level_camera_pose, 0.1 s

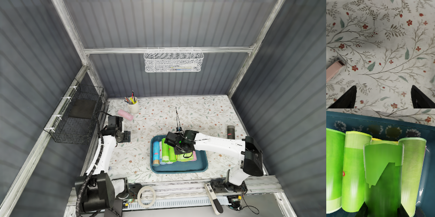R 114 779 325, 4 95 32, 99 -9 14, 33. L -254 776 395, -3 92 40, 100 1 5, 70. Camera 908, 0 77 63, 100 0 0
R528695331504595532599491514033 L436694349497592540600501505070

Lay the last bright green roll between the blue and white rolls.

R507692333500593536600498506000 L436693350498591542600500505070
